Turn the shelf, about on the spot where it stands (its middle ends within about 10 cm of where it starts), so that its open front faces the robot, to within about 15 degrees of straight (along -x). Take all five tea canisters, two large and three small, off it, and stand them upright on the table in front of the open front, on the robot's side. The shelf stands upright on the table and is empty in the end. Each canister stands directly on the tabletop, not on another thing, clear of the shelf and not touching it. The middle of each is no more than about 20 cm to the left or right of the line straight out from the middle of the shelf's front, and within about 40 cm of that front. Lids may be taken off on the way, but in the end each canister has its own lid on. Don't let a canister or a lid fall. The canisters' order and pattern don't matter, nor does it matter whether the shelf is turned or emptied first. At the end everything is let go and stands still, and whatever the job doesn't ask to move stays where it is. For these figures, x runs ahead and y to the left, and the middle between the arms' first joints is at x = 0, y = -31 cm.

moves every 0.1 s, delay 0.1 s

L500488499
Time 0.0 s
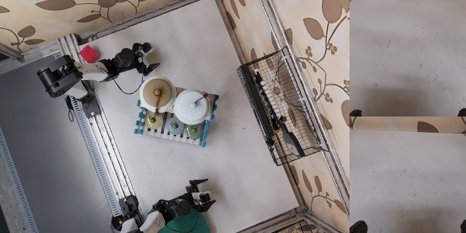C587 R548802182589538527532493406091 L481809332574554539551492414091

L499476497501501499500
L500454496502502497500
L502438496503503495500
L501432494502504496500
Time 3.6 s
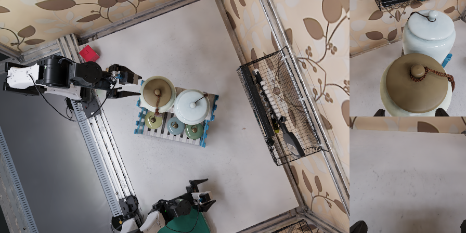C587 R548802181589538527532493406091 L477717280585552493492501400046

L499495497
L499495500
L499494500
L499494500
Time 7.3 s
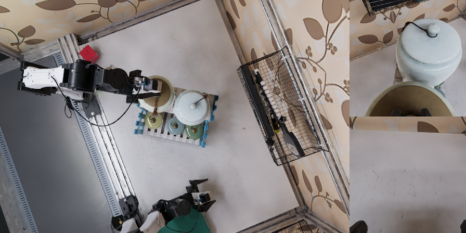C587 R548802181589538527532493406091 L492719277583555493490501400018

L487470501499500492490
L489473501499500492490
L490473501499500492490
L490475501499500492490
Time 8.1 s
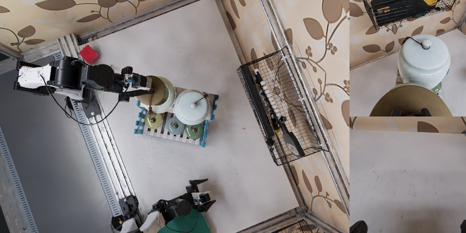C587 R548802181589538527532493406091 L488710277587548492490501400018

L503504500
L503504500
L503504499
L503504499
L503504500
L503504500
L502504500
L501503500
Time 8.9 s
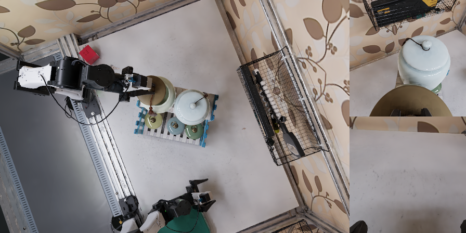C587 R548802181589538527532493406091 L489710277587548492490501400018

L500502500
hold
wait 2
L505504499
L509506498
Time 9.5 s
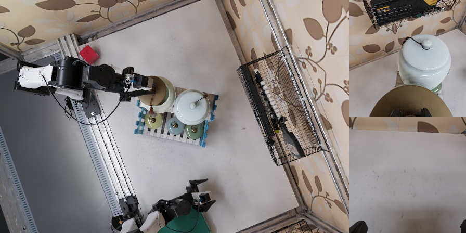C587 R548802181589538527532493406091 L489711277587548492490501400018

L510506498
L509506498
L507505498
L506505499
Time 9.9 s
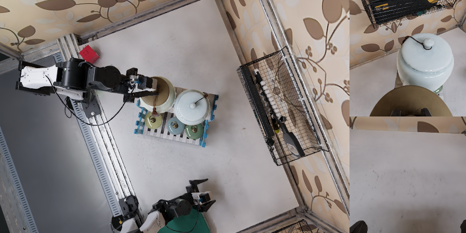C587 R548802181589538527532493406091 L492714277586550492490501400018

L503504499
L501503499
L499502500
L496498500
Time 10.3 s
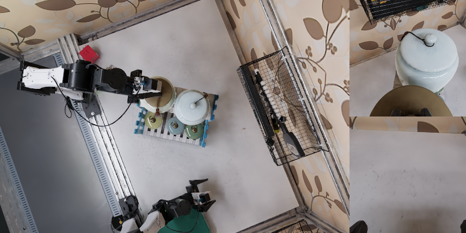C587 R548802181589538527532493406091 L494718277586551492490501401018

L495492500500500496490
L495492501500500497490
L496492500
L495493500
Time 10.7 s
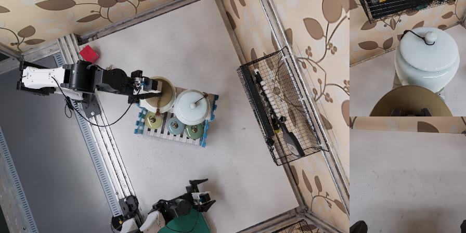C587 R548802181589538527532493406091 L494719277586551492490501401018

L495493500
L495493500
L496493500
L497494500
L498496500
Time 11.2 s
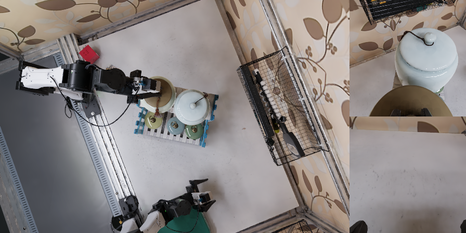C587 R548802181589538527532493406091 L493718276586550492490501401018

L499497501
L500497501
L500497501
L500497501
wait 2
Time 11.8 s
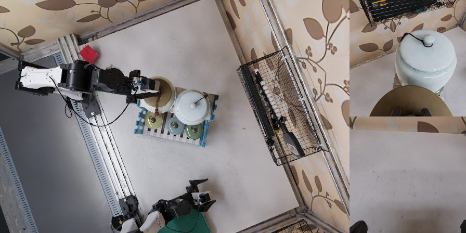C587 R548802181589538527532493406091 L493716276587549492490501401018

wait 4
L500504500
L500505500
L500507501
L500509501
L500510500
L500510500
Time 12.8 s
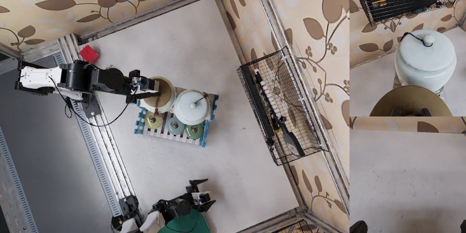C587 R548802181589538527532493406091 L493717276587549492490501401018

L501509500
L501509500
L501508500
L501509500
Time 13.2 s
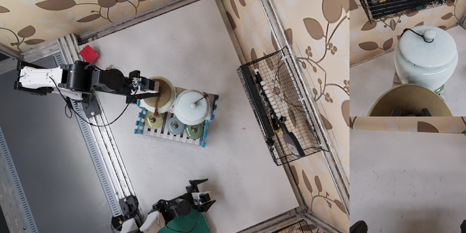C587 R548802181589538527532493406091 L492719276587549492490501401018

L501509500
L501510500
L501511500
L501511500
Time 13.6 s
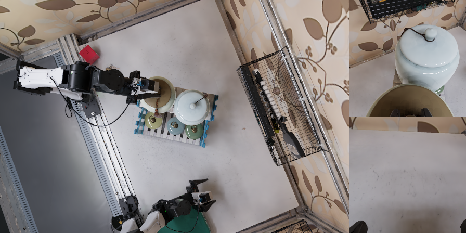C587 R548802181589538527532493406091 L492720276587548492490501401018

L501511500
L501511500
L501511500
L501511500
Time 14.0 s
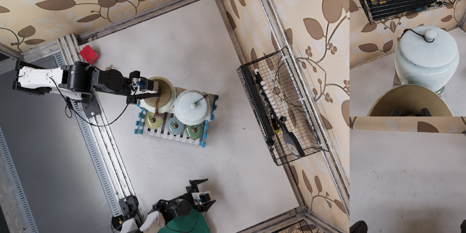C587 R548802181589538527532493406091 L492720276588547492490501401018

L501511500
L501510500500500503490
L501510500500500503490
L500510500500500504490
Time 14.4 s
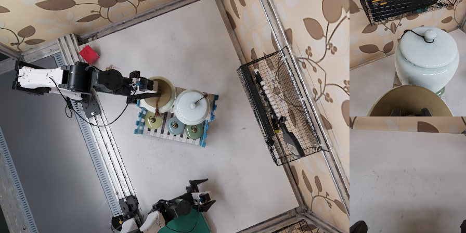C587 R548802181589538527532493406091 L493720277589546492490501400018

L500510500500500504490
L500509500500500504490
L500509500500500504490
L500509500500500504490
L500509500500500504490
L500509500500500504490
L500509500500500503490
L500508500500500503490
L500508500500500503490
L500508500500500503490
L499507500
L499507500
L499506500
L499506500
L499505500
L499504500
L499504500
L499504500
L499504500
L499504500
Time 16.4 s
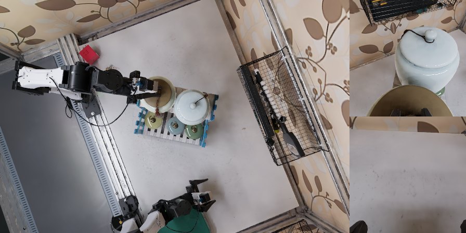C587 R548802181589538527532493406091 L493720277589545492490501400018

L499504500
L499503500
L499503500
L499503500
L499503500
L499503500
L499502500
L499502500
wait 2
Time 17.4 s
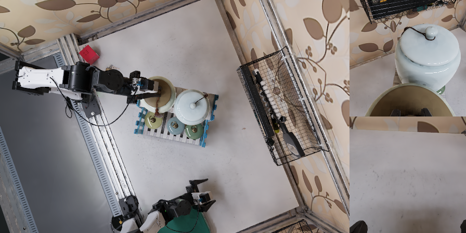C587 R548802181589538527532493406091 L492721277588546492490501400018

hold
L500502499
L500505500
L500507500
L501510499
L500508499
L499507500
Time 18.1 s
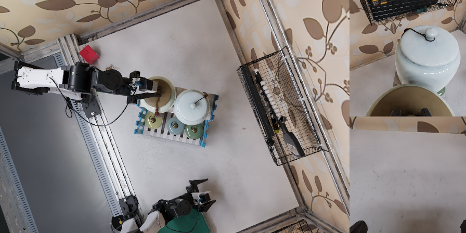C587 R548802181589538527532493406091 L492721277589544492490501400018

L498503500
L498499500
L498495500
L498492500
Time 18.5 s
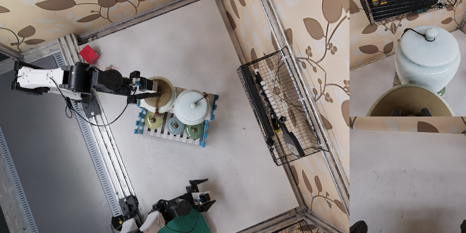C587 R548802181589538527532493406091 L493721277589546492490501400018

L498490500
L498489500
L499483500
L499476499
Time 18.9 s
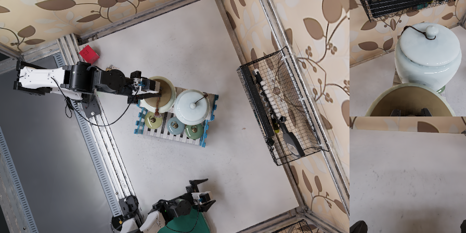C587 R548802181589538527532493406091 L493721277587549492490501401018

L499472500
L496471500500500497490
L494471500500500495490
L493472500499500493490
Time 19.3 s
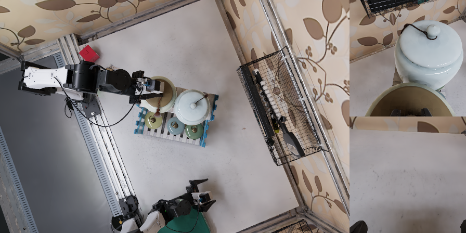C587 R548802181589538527532493406091 L494721277584554492490501401018

L493472500499500491490
L493472500499500491490
L493472500499500491490
L493472500499500491490
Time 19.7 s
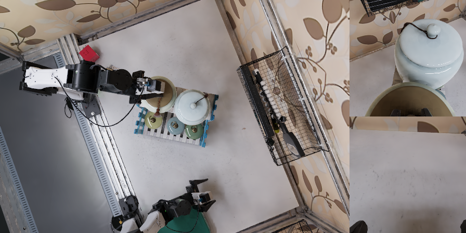C587 R548802181589538527532493406091 L494721277583555492490501401018

L494472500499500491490
L495473500499500490490
L499474500499500489490
L501478500499500491490
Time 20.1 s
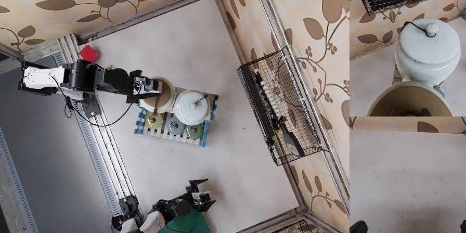C587 R548802181589538527532493406091 L492719277583555492490501401018

L505483499500500492490
L509487499500500493490
L509490499500500495490
L507493499500500496490
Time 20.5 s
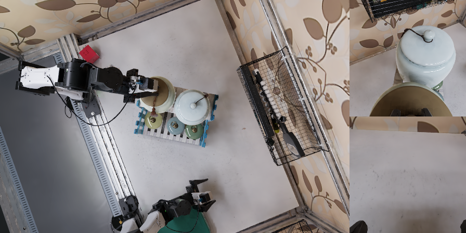C587 R548802181589538527532493406091 L491715277586551492490501401018

L505496499
L504498500
L503501500
L502502500
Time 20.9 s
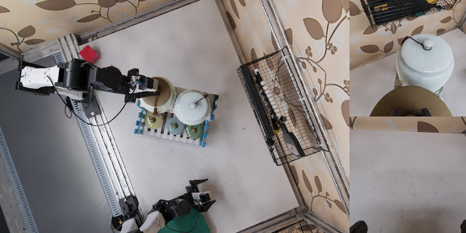C587 R548802181589538527532493406091 L492714277587548492490501401018

L501502500
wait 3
L499503500
L499505500
L499508500
L499510500
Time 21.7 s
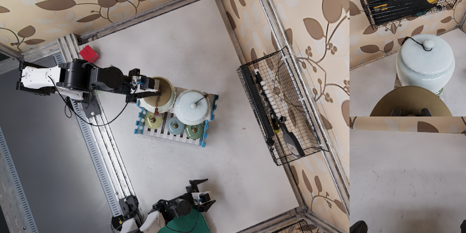C587 R548802181589538527532493406091 L493714277587549492490501400018

L497510500
L496507500
L495506500
L495506500
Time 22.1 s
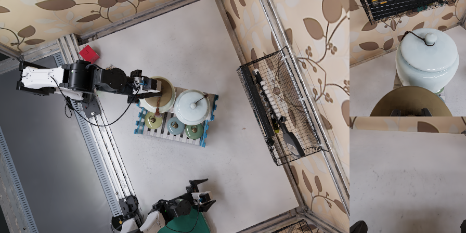C587 R548802181589538527532493406091 L494718277586550492490501400018

L496507500
L497507500
L497507500
L498508500
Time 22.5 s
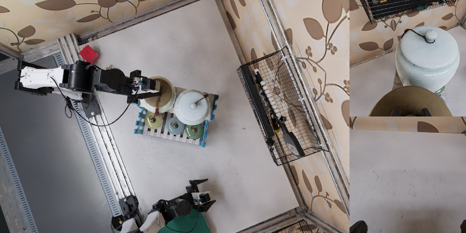C587 R548802181589538527532493406091 L493719277587549492490501400018

L498508500
L498508499
L498508500
L498509500
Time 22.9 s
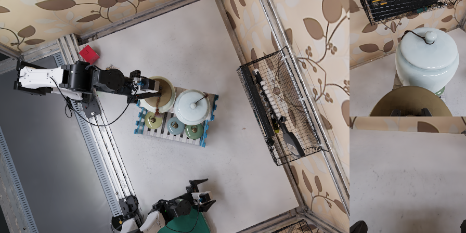C587 R548802181589538527532493406091 L493719277588547492490501400018

L498509500
L498509500
L498508500
L499507500
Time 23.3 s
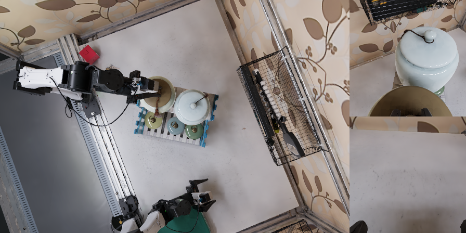C587 R548802181589538527532493406091 L493720277588547492490501400018

L500506500
L500504500
L499504500
L499504500
L499504500
L499504500
L499504500
L499504500
L499504500
L499504500
L499504500
L499502500
L499500500
L499500500500500501527
L499500500500500501527
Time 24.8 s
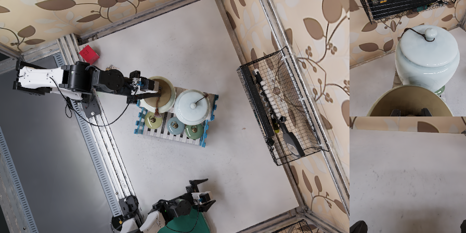C587 R548802181589538527532493406091 L493720277588547492490501400020

L500500500500500501523
L501497500
L502495499
L502494499
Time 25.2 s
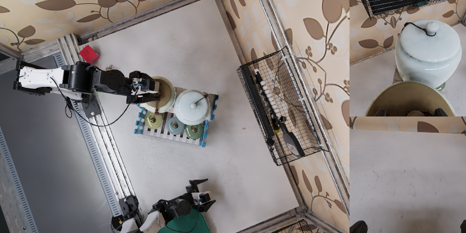C587 R548802181589538527532493406091 L492722277586550492490502400044

L501487500
L500481500
L500475499
L500475499
